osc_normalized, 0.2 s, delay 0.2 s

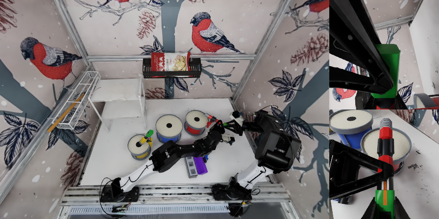R 342 -338 168, 43 72 -54, 86 -50 1, 24. L 363 -297 171, 86 -51 1, 11 18 -98, 22. Camera -124 59 879, 65 -1 -76, -1 -100 0

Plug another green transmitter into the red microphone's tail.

[0.000, -0.002, 0.010, 0.000, 0.000, 0.000, 0.16, 0.001, -0.003, 0.003, -0.004, -0.004, 0.004, 1.00]
